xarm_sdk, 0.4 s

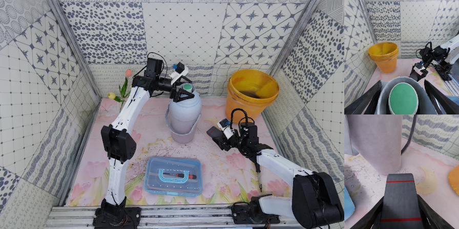R 340 -180 128, 64 51 -57, 64 -77 3, 53. L 435 -22 368, -2 -98 -22, -100 2 -1, 80. Camera -133 69 885, 63 -1 -77, -1 -100 0
right.set_servo_cartesian([340.3, -180.3, 127.5, 177.3, -55.2, 42.0])
right.set_gripper_position(521)
left.set_servo_cartesian([434.9, -21.6, 367.6, -178.6, -77.4, -92.5])
left.set_gripper_position(777)

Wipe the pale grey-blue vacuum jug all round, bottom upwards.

right.set_servo_cartesian([337.2, -178.9, 108.2, 178.1, -55.6, 40.7])
right.set_gripper_position(402)
left.set_servo_cartesian([433.9, -22.0, 369.3, -178.2, -77.6, -93.0])
left.set_gripper_position(625)
